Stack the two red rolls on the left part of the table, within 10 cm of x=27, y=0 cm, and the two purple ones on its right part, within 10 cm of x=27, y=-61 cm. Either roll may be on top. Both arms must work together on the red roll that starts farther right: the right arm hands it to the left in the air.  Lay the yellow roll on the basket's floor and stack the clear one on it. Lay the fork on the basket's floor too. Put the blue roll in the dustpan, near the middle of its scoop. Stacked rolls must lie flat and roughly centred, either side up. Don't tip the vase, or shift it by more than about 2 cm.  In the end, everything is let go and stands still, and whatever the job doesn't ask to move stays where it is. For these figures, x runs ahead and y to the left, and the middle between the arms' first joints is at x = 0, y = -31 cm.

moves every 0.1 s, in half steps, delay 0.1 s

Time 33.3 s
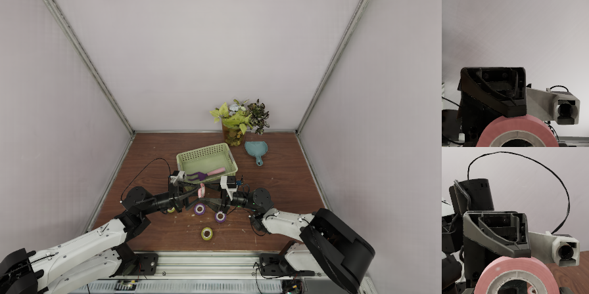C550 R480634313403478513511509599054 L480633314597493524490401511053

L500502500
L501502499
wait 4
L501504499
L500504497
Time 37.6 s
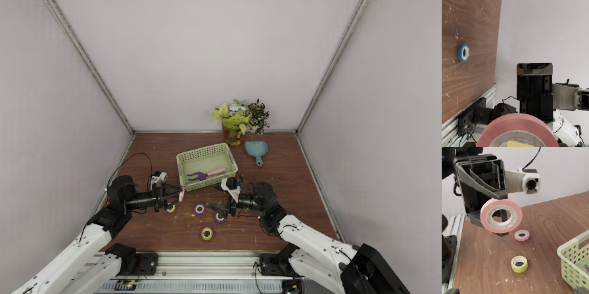C550 R487647314403511523524514596076 L459645316594521525519403512053

R496576504482512445500 L466524491506508528490
R499580504482514442500 L465526490504508530490
R497590503478514435500 L460532491503508534490
R500602503475516429500 L458536491503508537490
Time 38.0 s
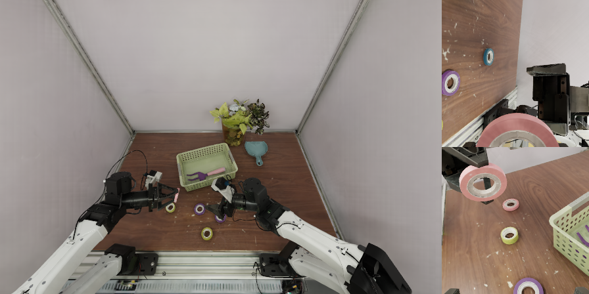C550 R485655315410535527533513593076 L453648317591534526533406508053

R500604503475516426500 L445542496505506545490
R503600500475516426500 L435548497507506552490
R504596499475518426500 L418556503507506564490
R506592497475518426500 L407564505505506571490
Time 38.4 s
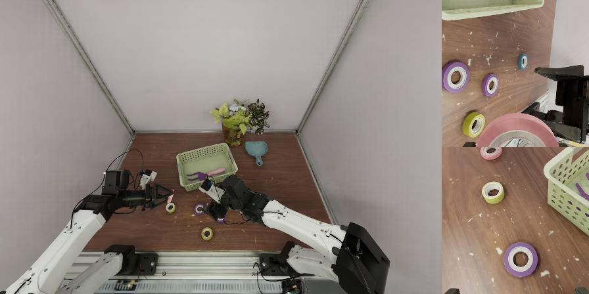C550 R482667316429566527543510590076 L445654319581552527552415507053

R504590496476518428500 L400566510505504576490
R504586496475518429500 L395564511507502578490
R494572497479514442500 L392562514507502578490
R487558499482510456500 L388560521507500578490
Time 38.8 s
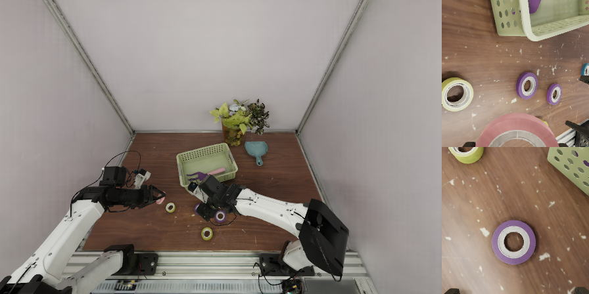C550 R478678317456587523550503587076 L431664321558576529579438505053

R497538494487508473500 L388558524507498578490
R507522490492506483500 L387554525507498578490
R514512486492504489500 L391556524507496575490
R510508487493502493500 L395560519504496572490
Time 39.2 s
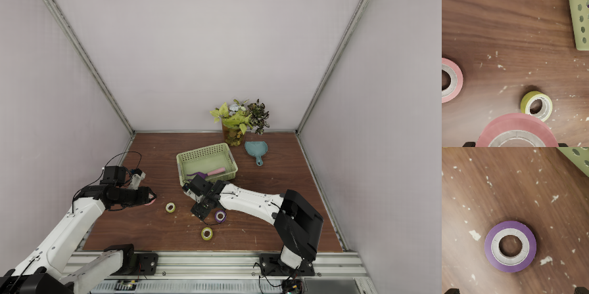C550 R476683318469593520553499585076 L416672325526591533596471504053

R506508489493502496500 L421554508498498555490
R504508490493502496500 L445542504497500540490
R503508492494502497500 L469522503498500524490
R500506492 L483510503500502514490
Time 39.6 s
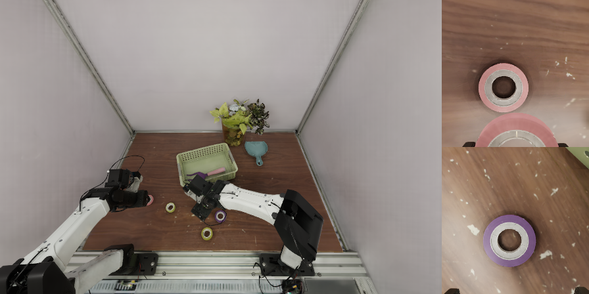C550 R477683317471594519553499584076 L406681325503595533600495506053

R500506494 L492504503499502507490
R499504496 L497504500
L499504499
L499504499
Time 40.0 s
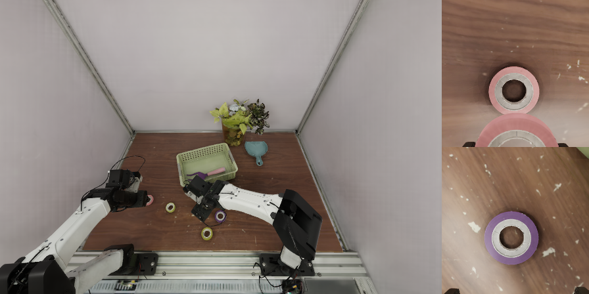C550 R477684317472594518554500584076 L404681326499594533600499505053

hold
hold
hold
hold
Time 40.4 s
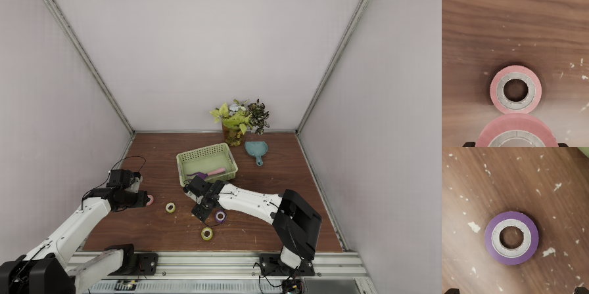C550 R477684317472594518554500584076 L404682326499595532600500505053

hold
R489512506501498501496 L499506518506500500490
R476524510504498504500 L498512538508500500490
R467542513504498504500 L498528549508500500490
R465552513504496504500 L497538554507500501490
R472552511 L497538542506500500490
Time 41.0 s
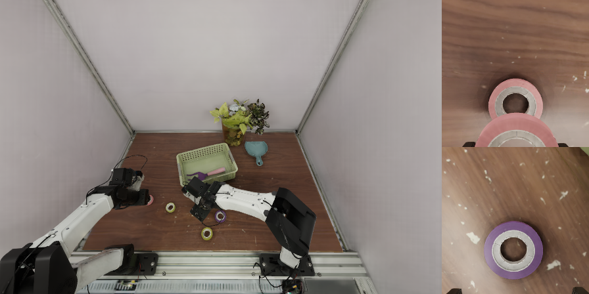C550 R474688318471594518553500585073 L404685330499595532600500505053

R479548510501498501500 L498536530
R487544507 L499532513503500500490
R494542503499500499500 L500534500500500500490
R499530501 L500524497
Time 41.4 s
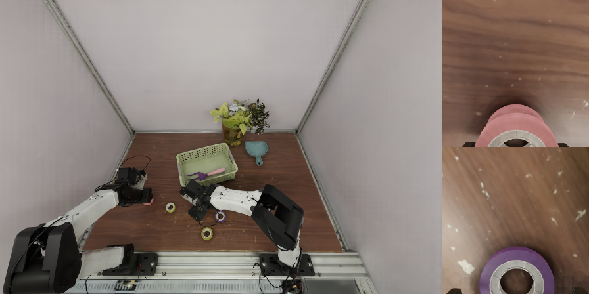C550 R471696319471594518553500585073 L404691333499595532600500504053

R501518499 L499514499
R503510497 L500504503
R503508497
R504508496
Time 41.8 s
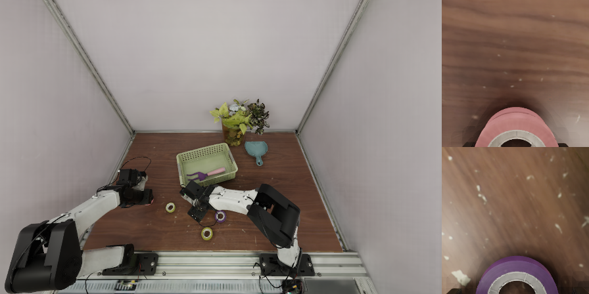C550 R470698319472594518553500585073 L404693333499595532600500504053

R504508496 L500504500
R507508496 L499504499
R507508496 L500504497
R507506496 L500504497
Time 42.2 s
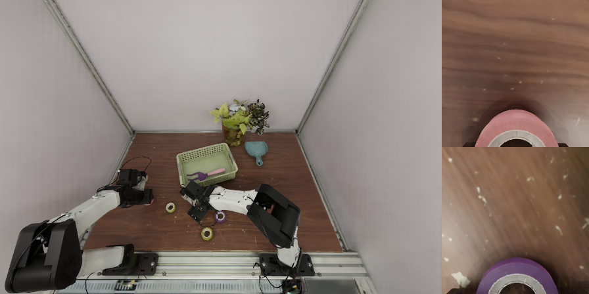C550 R470698319471594518553500585073 L404693333498595533600500504053

R503502497
hold
hold
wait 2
R500500500500500500467 L500500500500498500523
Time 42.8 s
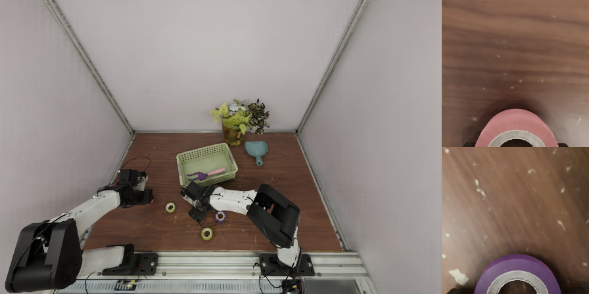C550 R471699319472594518553500585073 L404693333498595532600500504053

R500500500500500500467 L499500499500498500523
R500500500500500500483 L500500500500498500517
R500500500501498501487
R500500500500500500487
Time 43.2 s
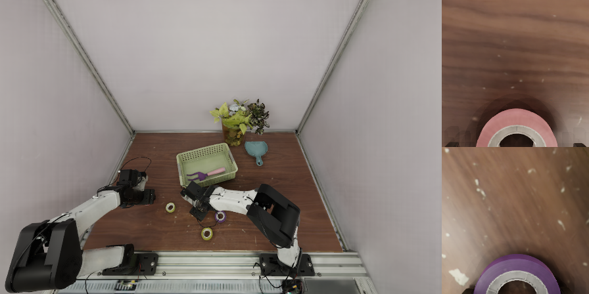C550 R471699319472594518553500585054 L404694333498595532600500504075

R500500500500500500487
R509480494499500496490 L503482486494502497500
R517462489496500493490 L506464475489504497500
R518428493496502493490 L507428479493514496500
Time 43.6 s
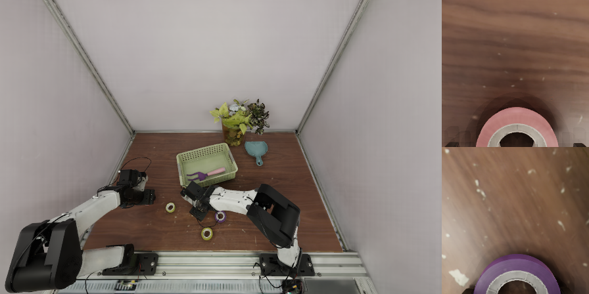C550 R471699319472594517553500585054 L404694332498595531600500504075

R514394497500504497490 L509396492501524496500
R534390511506504506490 L537404483507530496500
R564402521507504510490 L561430462509532494500
R616442523506504506490 L599470430506538494500
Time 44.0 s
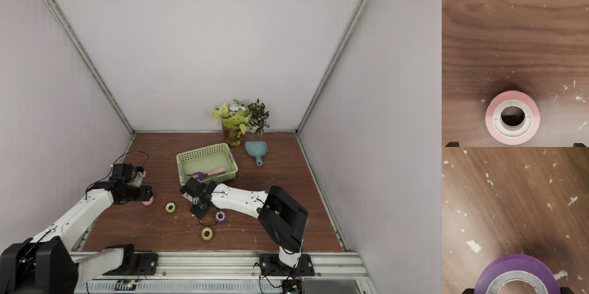C550 R474688318472595517554500584054 L406680332501594534600500496075

R654480525503504500490 L622492416506544494500
R668502519500502497490 L625508410503542494500
R661500518501500499490 L615508417503536494500
R653494518 L604506428506530494500
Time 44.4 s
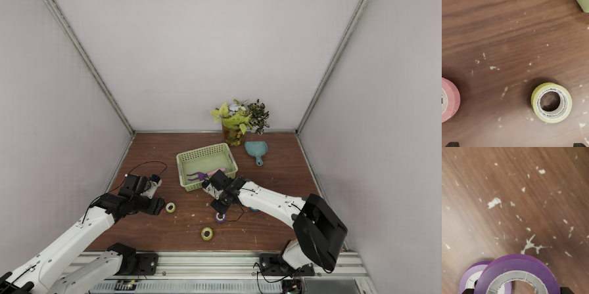C550 R499685321474595519560501580054 L427678319514592537594499467075

R651494516503494503490 L599504435509528494500
R653496512503494503490 L601502440510528493500
R653500509501492501490 L606496445513528490500
R648500508503492500490 L619496441513532490500
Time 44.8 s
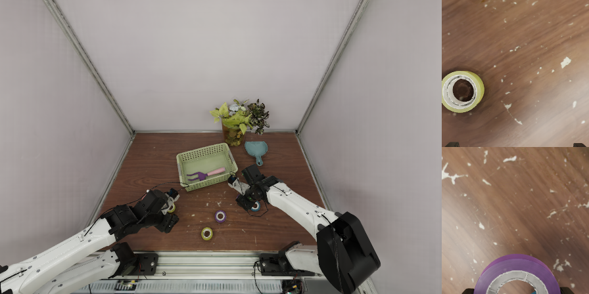C550 R526686325474594522566500575054 L445680306525591534583498444075

R644502506503492500490 L629498434514536489500
R632502505501494501490 L623502437511536492500
R623502505501496501490 L618494442511534489500
R589500502499496501490 L593482464509524489500
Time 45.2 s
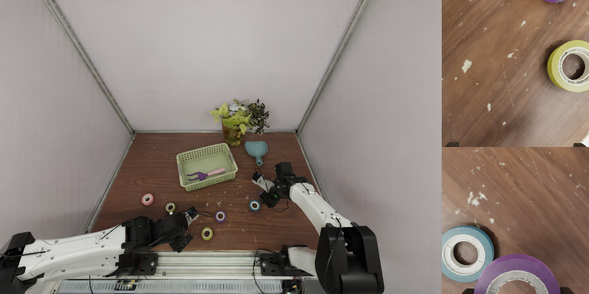C550 R552687329477594525572499570054 L463684291532590528565501424075

R564500504497498503490 L576476478507516487500
R527490507500496503490 L550476493506508489500
R511486509503494503490 L528480500506502492500
R500484506503494503490 L518480507504498493500
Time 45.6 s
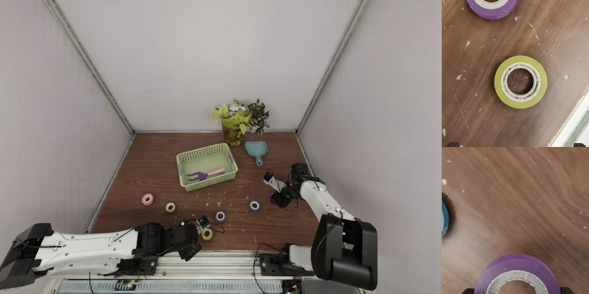C550 R563689328478595524573500568054 L472684286537589526556501417075

R499486504501496504490 L516480507504498493500
R499486504 L516480507503498494500
R499486504 L516482507503498494500
R499488504 L514484506503498494500
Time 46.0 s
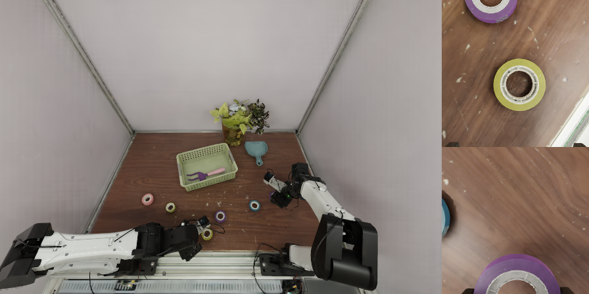C550 R562688329477594524572500569054 L473683286538589527557501418075

R501494501 L506492503
R501498499
hold
hold
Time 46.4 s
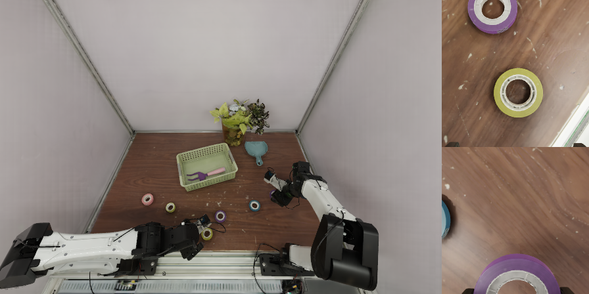C550 R563687330476594525572500570054 L474682287539588528557501418075

hold
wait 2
R499516513504500499490 L517508506500502494491
R497532525507502499490 L534516511501502490491
R494546523506502497490 L542536517501504493495
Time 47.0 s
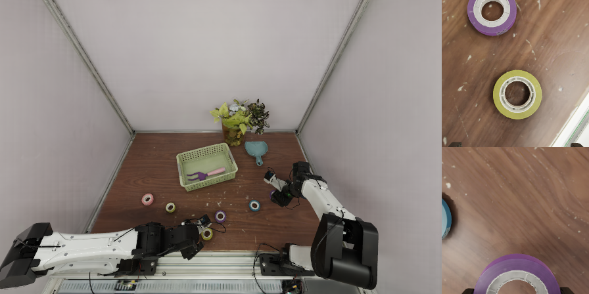C550 R563687330476594525572500570054 L475682287540587529557500418069

R491556511 L540554520
R490554496499500499490 L528558520
R493550490497502500490 L518554516499502501500
R496536490 L507548510
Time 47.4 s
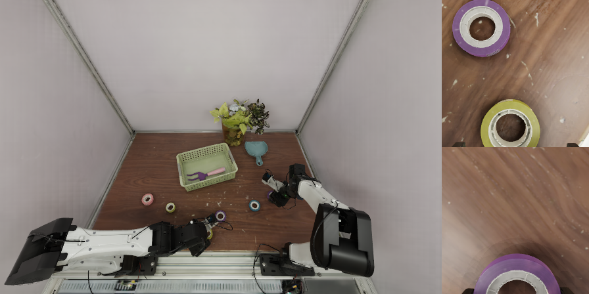C550 R562694332475594525571500570054 L481689290541586529557500418067

R497524492 L501548507497502506500
R497514494 L494536506497502506500
R497510494 L492528503497504506500
R497512492 L492516500
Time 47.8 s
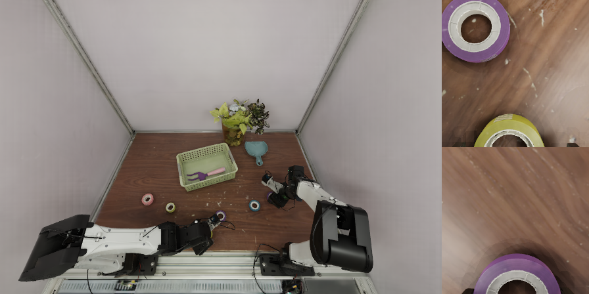C550 R562697332476594526571499570054 L483693291540587529558501418067

R496512490 L490514499
R496510490 L487516499
R497506494 L487516499
L487516499
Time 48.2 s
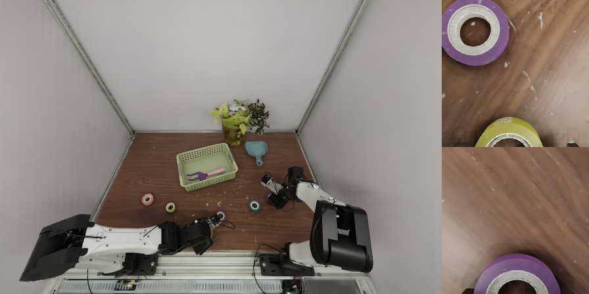C550 R561698331475594525572500570054 L483694291541587529557501418067

L492512497
L494508497
hold
hold
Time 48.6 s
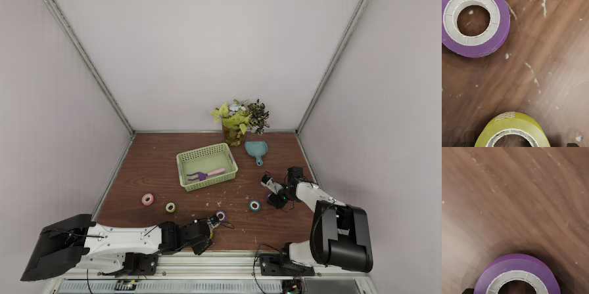C550 R561698331475594525572500569054 L482695291540588528556501417067

hold
hold
R501500499499498499523 L499500501500498500468
R500500497499498499523 L499500501500498500468
R499500499499498499517 L500500500500498500483
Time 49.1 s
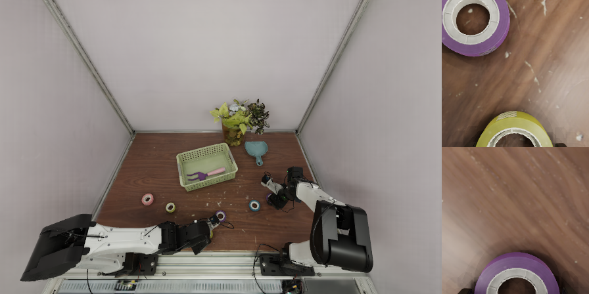C550 R561698331476594525572500569067 L482695291540588527556501417050

L500500500500498500487
L501500501500498500487
L500500500500500500487
L486484500499496504490
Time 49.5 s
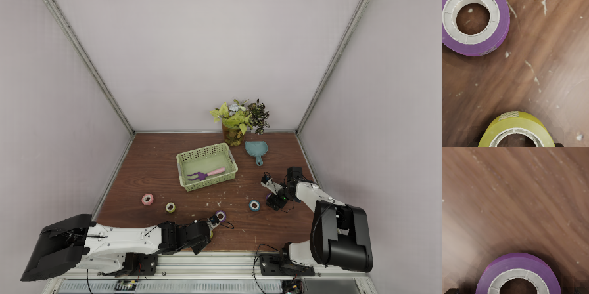C550 R561698331476594525572500570075 L482695291540588527556501417048

L473470498497494511490
L475436503497482511490
L484404510500472506490
R499478490494500503500 L497392545503464500490
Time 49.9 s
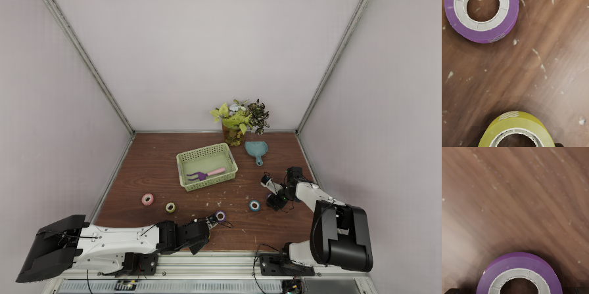C550 R561698330476594524572500570075 L480691291535590527559502419048

R497458477489500503500 L495404575503460497490
R494424483492502503500 L484432614501454501490
R496398493499502501500 L478450640501448504490
R462408490506504500500 L477462650500446506490
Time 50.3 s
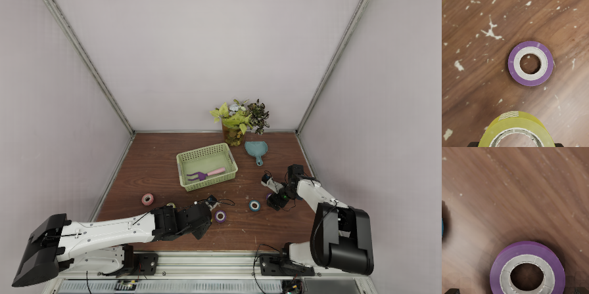C550 R561692329475595520572504570075 L481677305532588536575500434048

R428432481507506499500 L480464650500446506490
R387470457 L480464650501446504490
R372492447500508503500 L480466650501446504490
R372508442499510501500 L478472648501448504490
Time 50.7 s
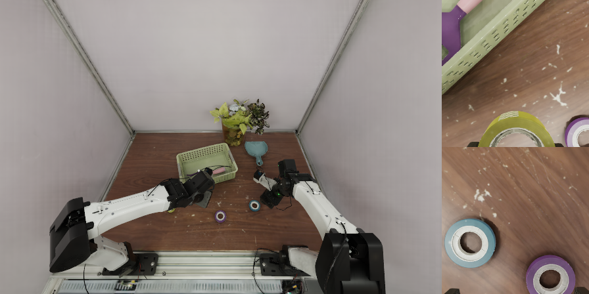C550 R547681326475594523568500574075 L479672331519588543591501459048

R376508451501512501500 L478478648499450504490
R373502460506514503500 L477486647499458504490
R369500464507514504500 L475492648499462504490
R374502464506510506500 L474500633499468504490
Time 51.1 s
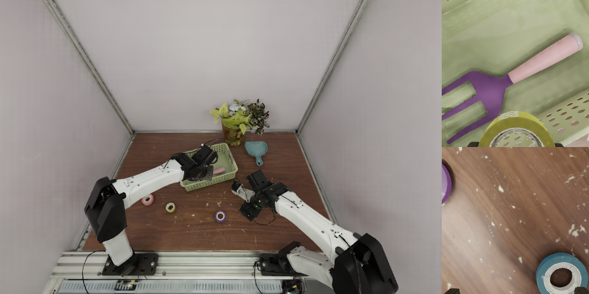C550 R524683315475595519562501579075 L478670358507588547599500484048

R381504468504508504500 L477506622499472504490
R405496484506506506500 L484506586500480503490
R419486498508504509500 L490504564501486501490
R450482513510506510500 L491498528500492503490
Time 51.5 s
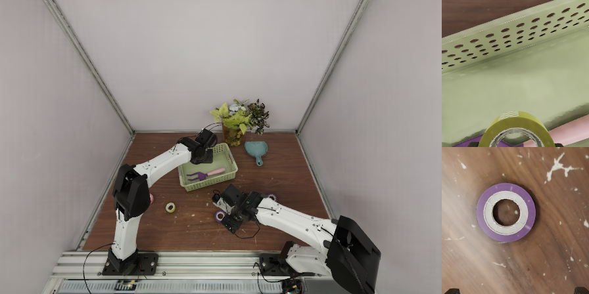C550 R507686305476596515557501582075 L476672378501588548600500498048

R472484517508508509500 L494492511
R484484518508508509500 L494492503
R486484520507506507500 L494494500
R484484518507506507500 L496492501
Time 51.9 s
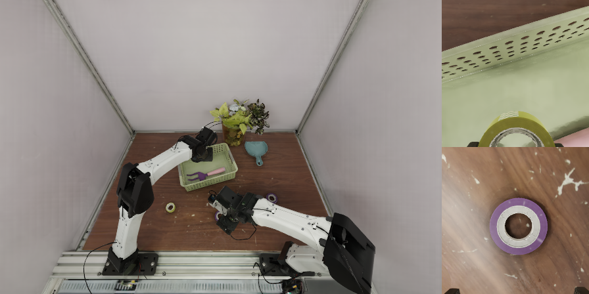C550 R504686305475596516558501582075 L475672380500588548600500500048

R486484517507504507500 L496492501
R487486516507504507500 L497494503
R491490511504502504500
R496494507
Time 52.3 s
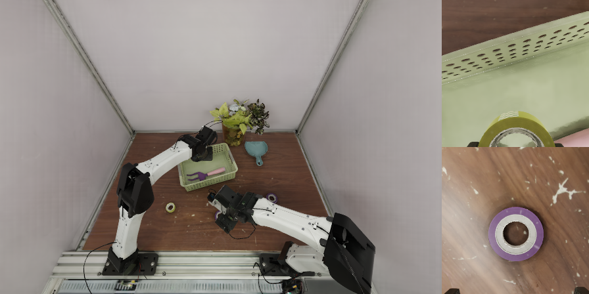C550 R502685306473595519559501581075 L475671381499588548600500501048

R497496503
hold
hold
hold
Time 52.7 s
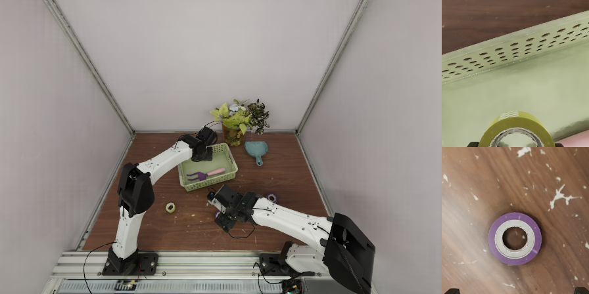C550 R501684307473594520559501580075 L475671381498588548600501501048

hold
R489510508503500503500 L507516513504500496490
R476522515506500506500 L513532524509500494490
R470542518504500504500 L511570531507500496490
R473562515 L506604531
R482568507 L498606524500500500490
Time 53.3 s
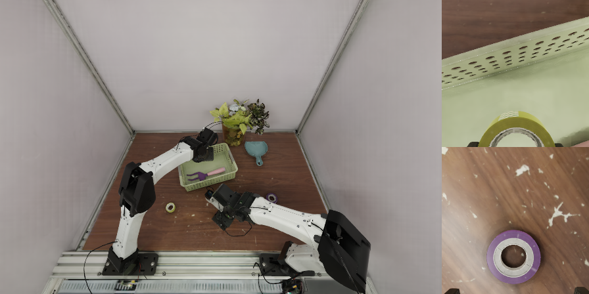C550 R498686310470593522560500580075 L476676383500587550600500501048

R489564503497498497500 L494590517500500500490
R496554499497498497500 L494560511501502499490
R500550494496498496500 L497544506501502499490
R504540490496498496500 L500528503
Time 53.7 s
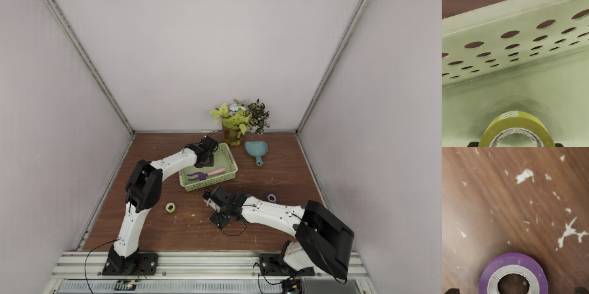C550 R495694312471593522560500580075 L475690385498588548600501502048

R507530490496498496500 L499522501
R509522489 L497516500
R510520487496498496500 L499514499
R511520486496498496500 L497514497
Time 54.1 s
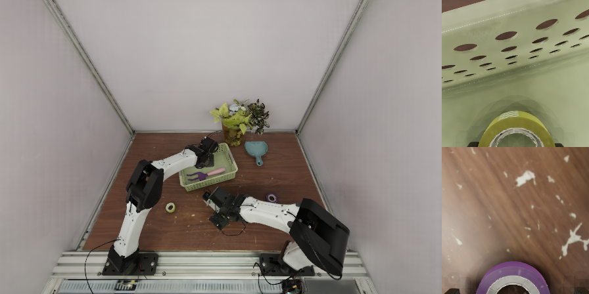C550 R495696312471593522560500580075 L475692385498587549600501503048

R511522486496498493500 L497514497
R510518487497498494500 L497512497
R506512492 L499508499
R504506496 L500504500
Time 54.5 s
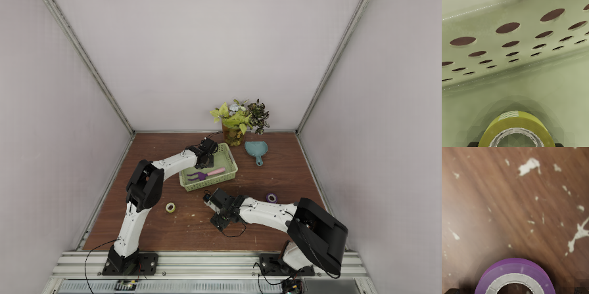C550 R496698311472594520559500580075 L475693385498587549600501502048

hold
hold
hold
hold
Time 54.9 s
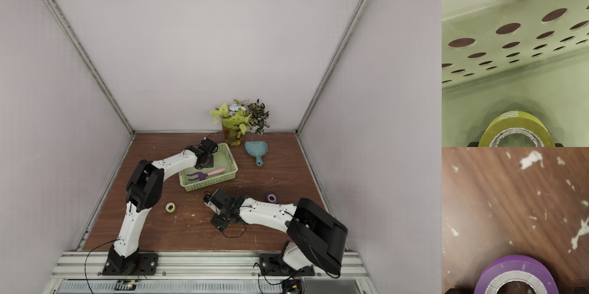C550 R496699310473594520559500580075 L475693385498587548600501501048

R500498500500500500464 L501500499500500500515
R500500500500500500464 L499500499500500500515
R500500500500500500481 L499500499500500500512
R500500500500500500488
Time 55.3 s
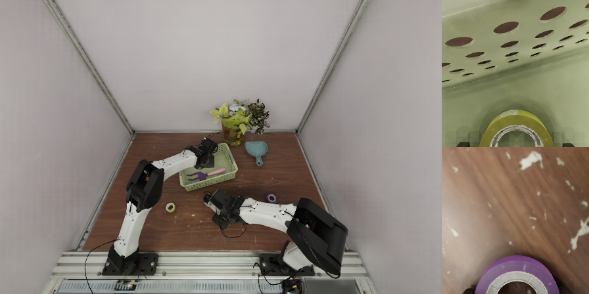C550 R496699310473594520559500580053 L475694385499588548600501501061

R500500500500500500488
R500500500500500500488
R510482493496500496490 L496480493496502501500
R520466486493500490490 L493460484491504506500
R520432486493500493490 L497414480493514504500
R514398492 L504366482499522501500
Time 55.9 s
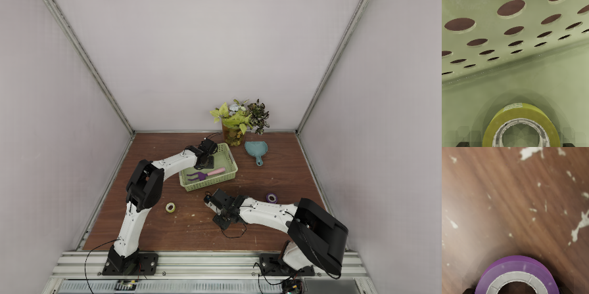C550 R498698309476595518559500580053 L474693383497589545600503500062

R532396510501498504490 L499342467504530496500
R561416519503496506490 L492326455511534492500
R612456522 L471358431511536492500
R639484520497496500490 L454406411509538494500
